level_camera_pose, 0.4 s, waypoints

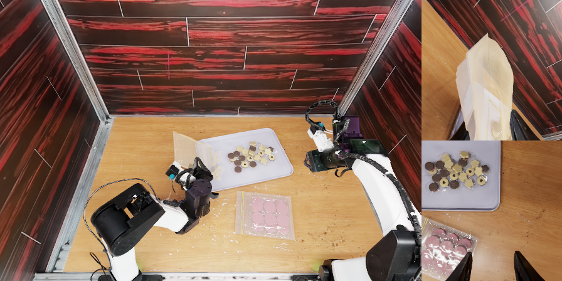R 342 692 465, -12 88 47, 97 0 24, 45. L -58 749 494, -15 11 98, 63 -76 18, 37. Camera 899, 0 78 63, 100 0 0
R586673366488588547597500524045 L485687373485511598563424518037

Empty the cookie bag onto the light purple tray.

R586673366488588547597500524046 L483687373487512598560422517031
